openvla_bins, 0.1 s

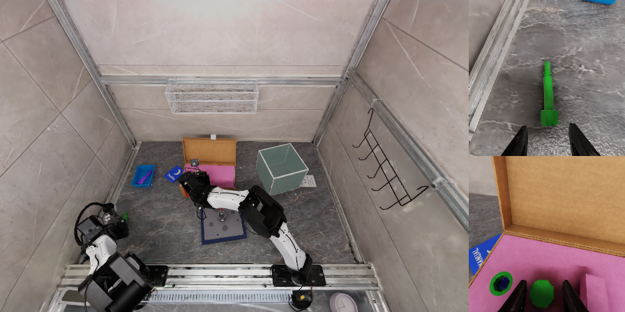R -173 86 940, -15 -41 90, 99 -14 10, 36. L -499 309 850, -20 6 98, 95 -23 21, 40. Camera 905, 1 -65 -76

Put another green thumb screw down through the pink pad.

135 126 120 124 124 123 97 128 130 132 127 128 127 108
